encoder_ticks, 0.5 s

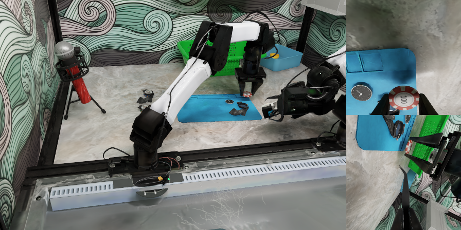R joints 88 68 22 -42 69 -20, 163 -170 95, 94 -1 -35, 34 30 89, 8. L joints -54 149 142 -76 -3 -45, 316 -112 42, 11 -6 -99, -15 -99 4, 38. Camera -662 364 557, 84 -17 -51, -18 -98 2
3051,2820,2298,1568,2829,1824,8,1436,3745,3664,1179,2015,1531,38

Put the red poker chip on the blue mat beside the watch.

3051,2820,2298,1568,2829,1824,0,1443,3757,3675,1169,2029,1560,34
